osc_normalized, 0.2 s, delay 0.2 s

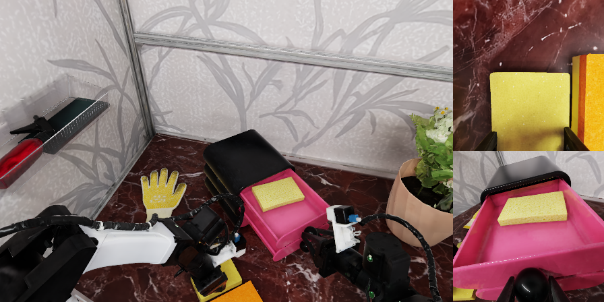R 321 -59 149, 65 69 -31, 67 -72 -20, 30. L 223 148 24, 21 -30 -93, -73 -68 6, 55. Camera -110 29 760, 72 20 -66, 27 -96 0

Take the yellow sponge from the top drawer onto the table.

[0.000, 0.000, 0.000, 0.000, 0.000, 0.000, 1.00, -0.001, -0.001, -0.015, -0.005, -0.001, 0.000, -0.06]
